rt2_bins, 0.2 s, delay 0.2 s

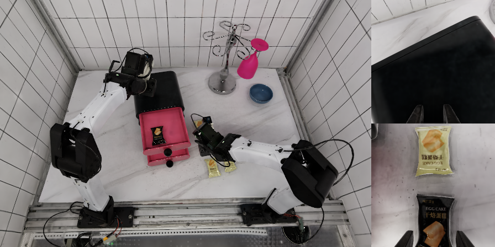R 275 -90 53, 51 8 -86, 17 -98 1, 45. L 469 149 201, 60 -19 -78, -31 -95 0, 22. Camera -109 22 884, 50 -2 -86, -3 -100 1

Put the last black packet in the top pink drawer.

0 128 128 128 128 128 128 129 128 128 128 129 128 129 195
